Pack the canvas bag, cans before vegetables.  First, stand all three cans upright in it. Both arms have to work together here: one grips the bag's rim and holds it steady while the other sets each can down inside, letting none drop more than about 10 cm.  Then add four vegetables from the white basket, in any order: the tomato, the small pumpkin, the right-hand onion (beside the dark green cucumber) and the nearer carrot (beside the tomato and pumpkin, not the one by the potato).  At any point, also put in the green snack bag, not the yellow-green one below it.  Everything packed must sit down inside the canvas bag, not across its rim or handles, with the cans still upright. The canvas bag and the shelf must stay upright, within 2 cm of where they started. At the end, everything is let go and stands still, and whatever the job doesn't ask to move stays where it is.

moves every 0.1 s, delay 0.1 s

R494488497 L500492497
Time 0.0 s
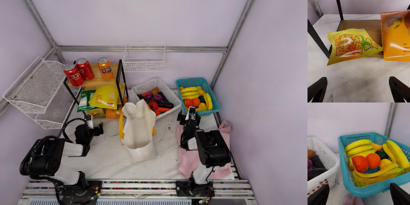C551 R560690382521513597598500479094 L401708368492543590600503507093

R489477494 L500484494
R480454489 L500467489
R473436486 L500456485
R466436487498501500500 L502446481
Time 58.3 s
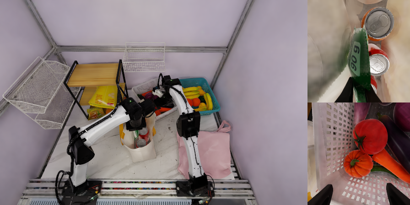C551 R510693392467594504575524561082 L476679343491598518598505521013

L486519491493503511490
L485514490494503510517
L485512491494503510517
L485512490494503510515
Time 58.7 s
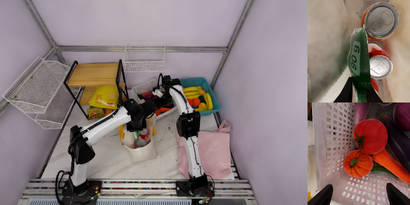C551 R510693392467594504575524561082 L476681343491598517598505520022

L483512489493503511500
L483511489494502511500
L485508491495502509500
L488504493497501507500
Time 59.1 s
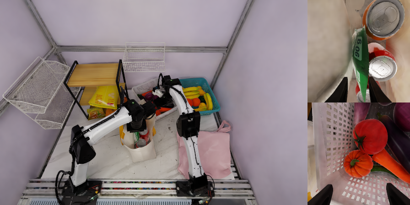C551 R510693392467594504575524561082 L475684342487598514598510518029

L492500496498501504500
L495499498
L497499499
hold
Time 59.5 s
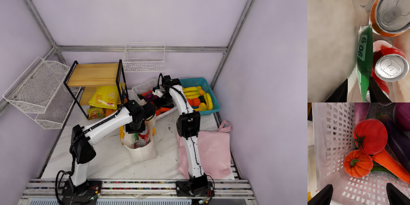C551 R510693392467594504575524561082 L473684341483598512598515517029

hold
hold
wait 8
R499502500 L502488501505502499500
R499505500499500499500 L503476501510505499500
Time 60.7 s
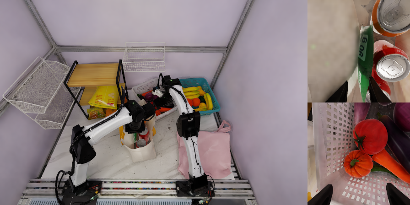C551 R510693392467594504575524561082 L472684340483598512597515516029

R497508500 L505457500517510498500
R496513500498500499500 L506438499522514496500
R495517500496500499500 L504424496526517494500
R494522499495500499500 L500419497528518494500
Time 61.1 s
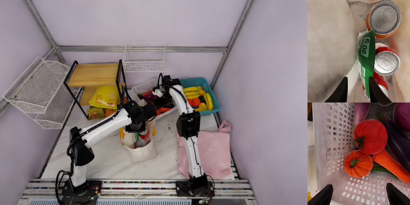C551 R510693392467594504575524561082 L474676341484595525599514510029

R493528498494500498500 L489430497525517495506
R492532496493500498500 L482443498522516496506
R491534496493500498500 L467457497517517495516
R490537496492501498500 L457466497515518494513
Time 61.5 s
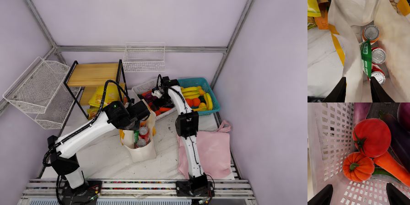C551 R508697392467594502575525561082 L470657338494588547599509496038

R492537496492501497500 L447469496514520492522
R493534496493501497500 L442468497514521490515
R494529496494500498500 L449470496513523489520
R494525497496500498500 L456472495512525490513
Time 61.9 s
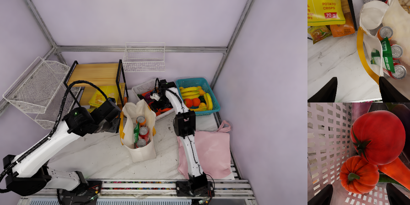C551 R506704391469595497576527560082 L446650336503583555598507483064

R494526497496500499500 L474478497510524492513
R494529496496500498500 L487483499509523493506
R495527496495501498500 L505488501507519494500
R496523496496501498500 L513490503506515494500
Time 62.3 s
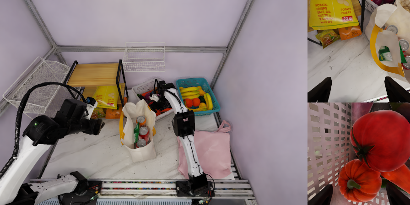C551 R505707391469595496576527560082 L430646333514580558596503472079

R498519497496500499500 L518489504507512494500
R499516497497500499500 L516488505507508494500
R499516496497500499500 L513488506507506494500
R499516496497500499500 L512488506507505494500
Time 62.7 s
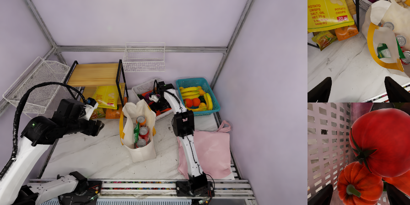C551 R504708392469595496576527559082 L431646333519580557593503465079

R499514496497500499500 L510489505506504495500
R499509498 L508490504505502496500
R499505499 L505493503504501497500
R499503498 L502496503
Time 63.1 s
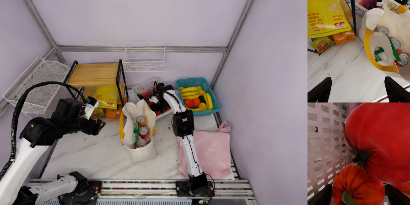C551 R505711391470595495576528558082 L433644334523577560592501462079

R499502498 L501498501
R499502498
R499502498
R499501498
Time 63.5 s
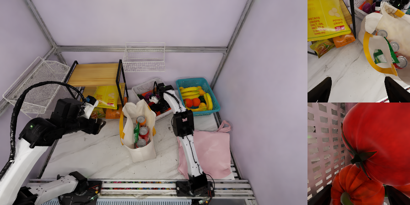C551 R505712391470595495576527558082 L434643335525575561592501462079

R499501498
R499500498
R499500498
R499500498
R499500498
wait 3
R499500499499500500495
R499500499499500500495
R499499499499500500490
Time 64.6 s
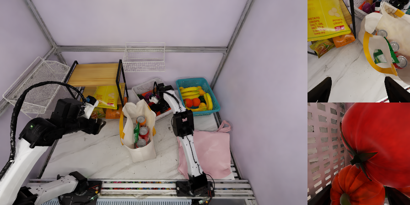C551 R505713391470595494576527558080 L434643335525575561592501462079

R499497501500500500490
R500495502501500501490
R501495503502500501490
R501495503502500501490
